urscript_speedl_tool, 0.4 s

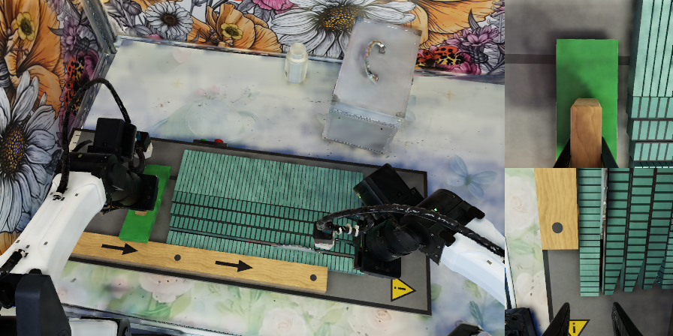R 179 763 202, -24 97 4, 16 0 99, 37. L -235 799 334, 7 97 24, 99 -4 -14, 20. Camera 896, -2 89 45, 100 2 0

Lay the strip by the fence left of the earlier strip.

speedl(in_tool([0.000, 0.000, 0.000, 0.00, 0.00, 0.00]), a=5) # right
rq_move(152) # right
speedl(in_tool([0.057, -0.013, 0.011, 0.05, 0.28, 0.03]), a=5) # left
rq_move(255) # left
